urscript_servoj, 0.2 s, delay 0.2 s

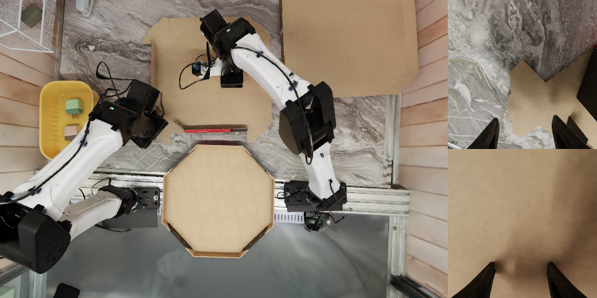R joints 35 139 119 -69 1 -56, 390 -40 15, 0 -1 -100, 100 1 0, 59. L joints -24 86 49 -52 0 -71, 217 206 35, 1 -1 -100, 73 -68 1, 57. Camera 139 -13 739, 2 0 -100, -3 -100 0
servoj([0.6027, 2.4326, 2.0732, -1.1991, 0.0222, -0.9851]) # right
rq_move(92) # right
servoj([-0.4205, 1.5058, 0.8563, -0.9069, 0.0019, -1.2438]) # left
rq_move(100) # left

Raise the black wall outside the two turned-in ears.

servoj([0.6116, 2.4553, 2.0572, -1.1766, 0.0242, -0.9662]) # right
rq_move(90) # right
servoj([-0.4173, 1.5267, 0.8189, -0.8158, 0.0179, -1.2080]) # left
rq_move(48) # left
